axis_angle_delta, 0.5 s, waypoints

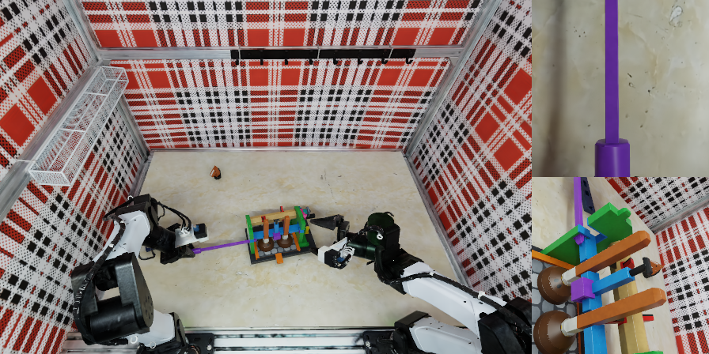R 246 -76 177, 37 89 -26, 61 -2 79, 78. L 240 287 97, 10 -48 -87, -98 -19 0, 16. Camera -121 64 886, 64 -1 -77, -1 -100 0

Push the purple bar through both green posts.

right rotation: 0.57 -0.30 0.77 0.1; gripper: 7.9
left position: 0.8 -4.5 0.1; rotation: -0.59 0.21 0.78 0.6; gripper: 0.0
